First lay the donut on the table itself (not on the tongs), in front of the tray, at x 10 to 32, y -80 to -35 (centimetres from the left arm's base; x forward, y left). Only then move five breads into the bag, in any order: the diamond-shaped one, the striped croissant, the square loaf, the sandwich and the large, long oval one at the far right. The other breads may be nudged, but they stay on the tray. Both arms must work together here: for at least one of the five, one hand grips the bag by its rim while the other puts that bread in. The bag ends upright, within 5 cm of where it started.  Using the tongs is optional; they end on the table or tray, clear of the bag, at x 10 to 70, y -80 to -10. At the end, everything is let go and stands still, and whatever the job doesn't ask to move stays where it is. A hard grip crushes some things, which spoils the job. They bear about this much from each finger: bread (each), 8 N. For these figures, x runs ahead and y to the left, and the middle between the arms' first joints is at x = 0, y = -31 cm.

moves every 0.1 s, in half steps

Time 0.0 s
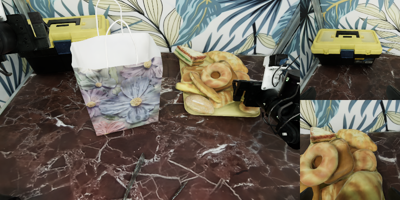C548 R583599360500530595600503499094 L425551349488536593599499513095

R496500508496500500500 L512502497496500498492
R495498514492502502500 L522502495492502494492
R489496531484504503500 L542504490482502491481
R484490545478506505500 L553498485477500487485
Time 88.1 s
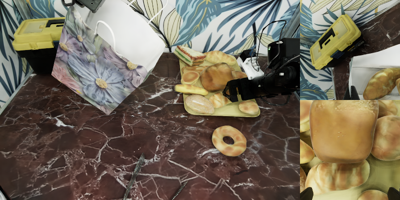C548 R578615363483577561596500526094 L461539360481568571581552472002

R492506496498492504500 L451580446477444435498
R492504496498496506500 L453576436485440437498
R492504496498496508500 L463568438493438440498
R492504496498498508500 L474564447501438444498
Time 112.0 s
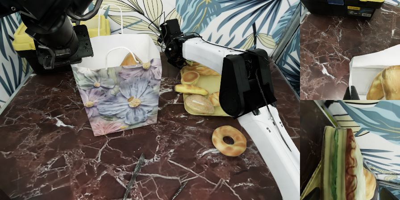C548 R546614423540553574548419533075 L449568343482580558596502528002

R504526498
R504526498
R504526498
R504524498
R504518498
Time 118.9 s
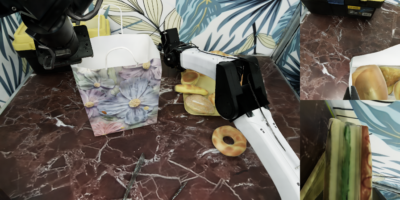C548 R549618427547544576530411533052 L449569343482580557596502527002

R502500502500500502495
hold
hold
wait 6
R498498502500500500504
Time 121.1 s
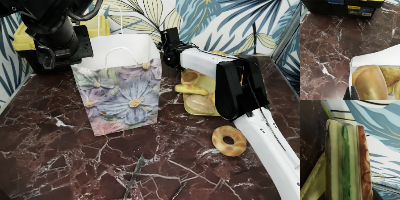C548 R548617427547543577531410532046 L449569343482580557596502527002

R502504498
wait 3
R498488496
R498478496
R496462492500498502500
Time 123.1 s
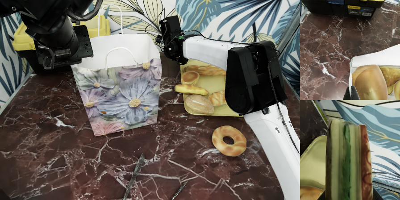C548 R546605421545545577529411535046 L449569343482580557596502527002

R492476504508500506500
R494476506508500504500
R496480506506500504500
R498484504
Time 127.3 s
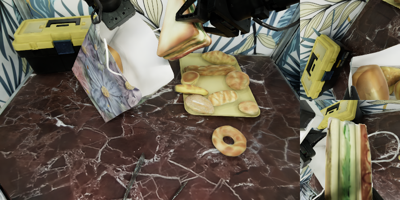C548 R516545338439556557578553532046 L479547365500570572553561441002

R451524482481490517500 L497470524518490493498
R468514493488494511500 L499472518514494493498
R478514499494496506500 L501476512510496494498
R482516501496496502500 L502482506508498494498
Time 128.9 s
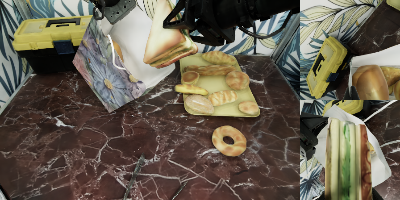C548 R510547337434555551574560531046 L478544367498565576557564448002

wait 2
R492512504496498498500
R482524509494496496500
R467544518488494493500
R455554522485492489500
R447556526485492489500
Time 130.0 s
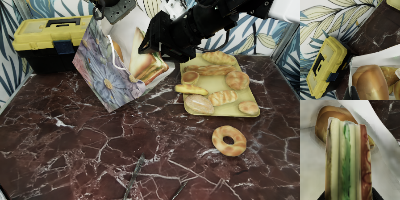C548 R498568343438569538578556526046 L478544367498565576557563448002

R467526520496496494500
R475516513496496496500
R477508515
R486502509
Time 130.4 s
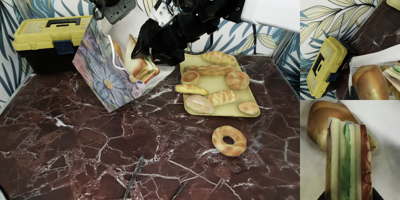C548 R494573346439571534579555525046 L478544367498565576557563448002

R494498502
R496492502
R498490502
R496490502
R496490502
R498490502
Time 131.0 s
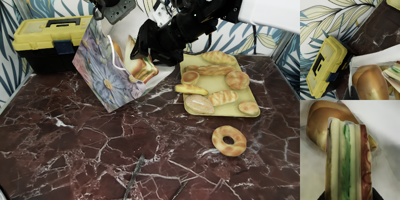C548 R493573346439571535579555526046 L478544367498565576557563448002

R498494500
hold
hold
hold
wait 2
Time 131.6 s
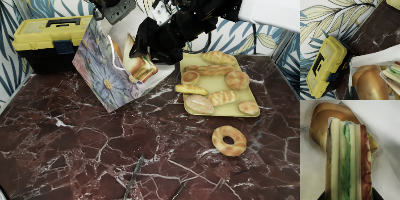C548 R493572346438571535579556527046 L478544367498565576557563448002

R502502500498500498526
R502502500498500498526
R502502500498500498516
R504506498
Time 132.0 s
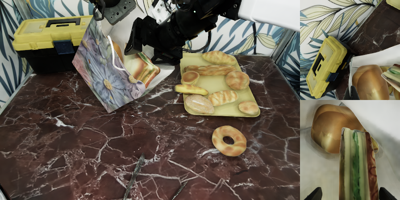C548 R493571346438571535579555527072 L478544367498565576557563447002

R504506498
R502506498
R502504500
hold
R512490493502502502500
R522476489504502504500
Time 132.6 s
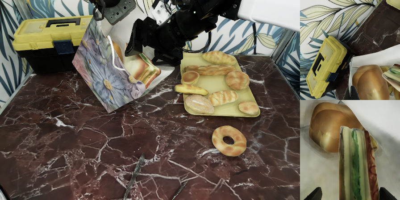C548 R493572346439571534579555526072 L478544367498565576557563447002

R537454478508504508500
R551432470512506509500
R558412461519506513500
R560408465521508515500
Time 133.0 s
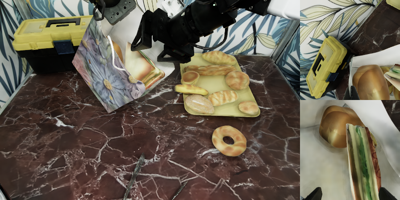C548 R498563341437567538577557528072 L478544367498565576557563447002

R554434465518504509500
R545456468516498503500
R532492456520484489495
R527516443523470479495
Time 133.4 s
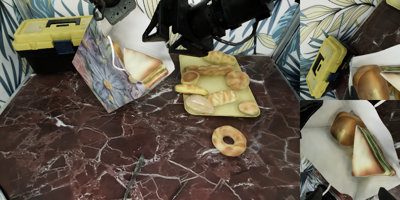C548 R503556337434562542575556534071 L478544367498565576557563447002

R525538425530456467495
R520546413534444460495
R514556407538434458495 L494492502498500494498
R514562411540430456495 L486486503494500490498
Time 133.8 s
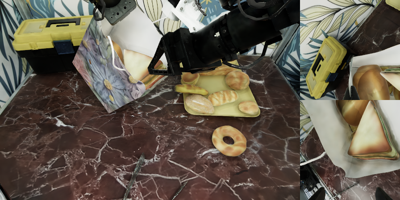C548 R505564323436569532569535563063 L478544367499565576557563447002

R514570413540428456495 L472482501487496481498
R512572415540428458495 L456480502483488475498
R512574419538426460495 L444504495476476467498
R514574423538424460495 L439530483470466461498
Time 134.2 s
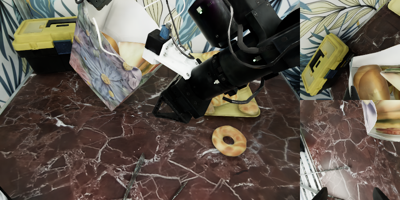C548 R505576310441578521545510589056 L470539368502568573568552449002

R513574427536424462495 L436556467468454457498
R513576427536422462495 L434562451470442451498
R513578427534422462495 L435562437478430449498
R515578429534420464495 L441558435484422449498
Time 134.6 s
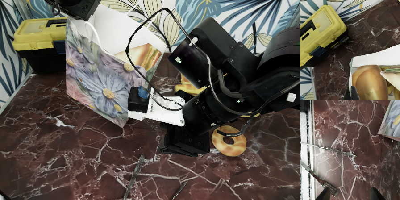C548 R505587299449585512511492599050 L460548361499576564586534461002

R515580433532420464495 L453558438492418452498
R515584435530420465495 L459558444496416456498
R513584439528422465495 L470560453498422464498
R511584443526424467495 L480558461503428470498
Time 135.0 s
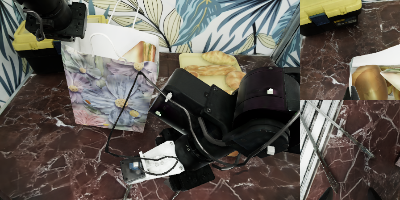C548 R506601285464593504461481590043 L451558348490580559599513498002

R512572455525434471500 L489554470505440476498
R510560465521444477500 L491552478507446480498
R509540478515462485500 L494542490507460486498
R509530486512474489500 L496532498508470490498
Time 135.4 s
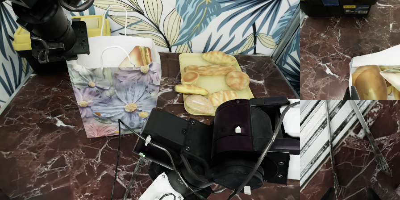C548 R506609279473596504436479574041 L449566342484581556598506519002

R512520493508486494500 L498520504508480492498
R512516497504492494500 L500518506506486496498
R514514497502498494500 L500512506504490498498
R514512497 L500510506502492500498
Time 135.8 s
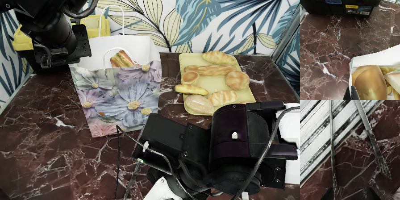C548 R506610278474596505432478570041 L449568342484580557597503524002

R512510497 L500508504502492500498
R512510497 L500508504500494502498
R512510495 L500508504500494502498
R510508496 L500510504500494502498
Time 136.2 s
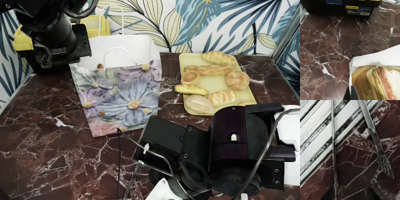C548 R507611278475597505432479570041 L449568342483580558597502525002

R506502498 L500510502
L500510502
L500510502
L500508504
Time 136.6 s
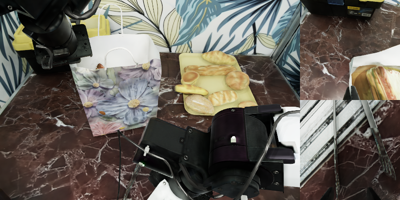C548 R507611278476597505431479570041 L449568342482580558596502527002

L500508502
L500506502
L500504500
L500504498
L498504498
L498504498
L498504498
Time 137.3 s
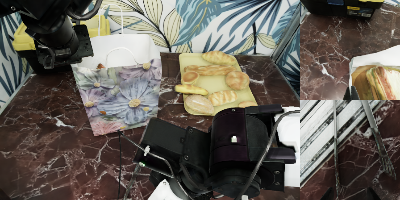C548 R507611278476597505431479570041 L450568343482579558596502527002

L498504498
L498504498
L498504498
L498504498
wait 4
R506518500498502494495 L500504498498500500534
R512534497495504488495 L500502498498500500534
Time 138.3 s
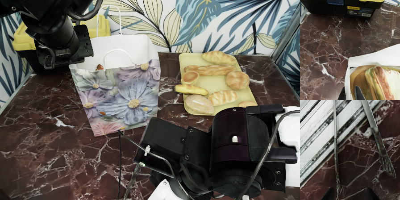C548 R508611278476597505432479570038 L450569343482580558596502527024

R520556495491506478495 L500502498498500500523
R524578493489506469500
R522578495489506469500 L502484490504502496500
R516568495491504472500 L503470484508504494500
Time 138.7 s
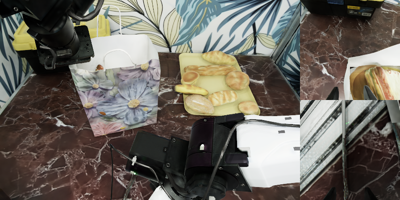C548 R511621277489599501431492572035 L450569343482580558596502527035

R508552498493502480500 L505448476516506489500
R504546500493502482500 L508430468521510485500
R500538500495500486500 L500426454523510483500
R494530502495500488500 L489434444521510483500
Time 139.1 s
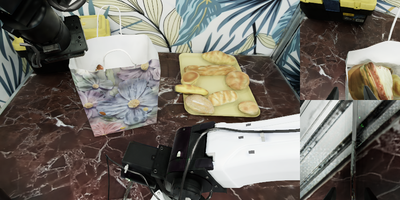C548 R513628276499600498432501573035 L450560339489575565597494524035

R490518504 L479448433521510485500
R488510505 L474456423521510485500
R494506502 L479466435517510487500
R494506502 L482470451515506487500
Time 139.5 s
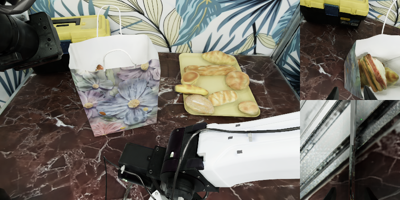C548 R513629276500600498432502573035 L447554328498568573597484518035

R494506502 L491484474508504494500
R496504502 L497496488
R498504500 L502498496
L502498496
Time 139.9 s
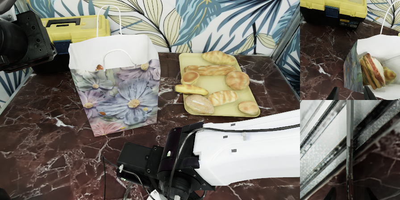C548 R512630277501600498432503573035 L446553326499567575597482517035

L502498496
L502498496
L502498496
L502498496
L500498498
hold
